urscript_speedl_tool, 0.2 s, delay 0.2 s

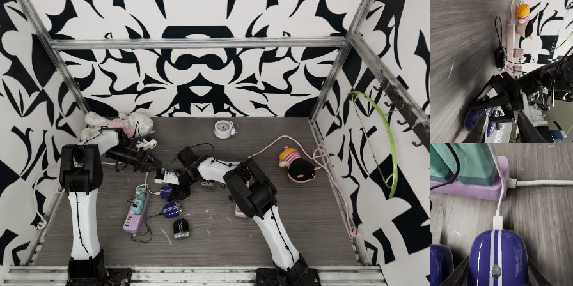R -178 874 445, -68 72 -14, -9 10 99, 57. L -227 803 526, 93 33 -15, 32 -94 -8, 31. Camera 891, 0 78 63, 100 0 0

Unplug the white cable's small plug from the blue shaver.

speedl(in_tool([-0.027, 0.061, -0.048, 0.10, 0.21, -0.21]), a=5) # right
rq_move(215) # right
speedl(in_tool([0.001, 0.000, 0.000, 0.01, 0.00, 0.02]), a=5) # left
rq_move(176) # left
